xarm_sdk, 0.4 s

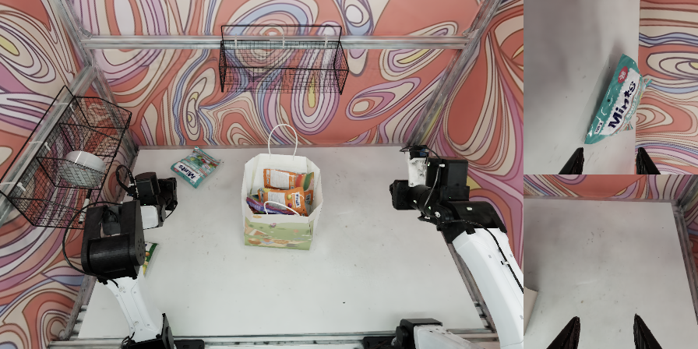R 327 -306 274, 76 -1 -65, -1 -100 1, 39. L 499 356 74, 85 -7 -52, 51 -8 85, 39. Camera -124 60 880, 64 -1 -77, -2 -100 0
right.set_servo_cartesian([326.8, -305.9, 273.8, 179.3, -49.2, 0.0])
right.set_gripper_position(353)
left.set_servo_cartesian([498.9, 356.2, 74.3, 121.2, -1.7, 84.5])
left.set_gripper_position(353)

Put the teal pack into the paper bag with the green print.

right.set_servo_cartesian([326.7, -305.8, 273.8, 179.3, -49.2, 0.0])
right.set_gripper_position(362)
left.set_servo_cartesian([551.3, 339.4, 74.7, 130.8, -18.3, 77.0])
left.set_gripper_position(360)
